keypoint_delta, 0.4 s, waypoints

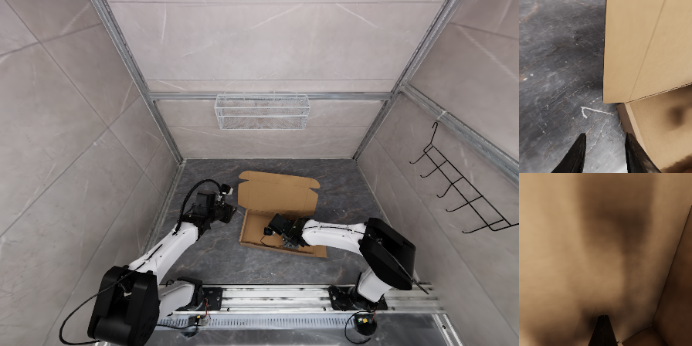R 144 786 294, 9 91 40, 14 -41 90, 0. L -125 687 374, 43 69 58, 88 -17 -44, 36. Camera 801, 0 76 65, 100 0 0

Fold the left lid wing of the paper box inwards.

R500511497495504488495506489 L500496506520481499517483512
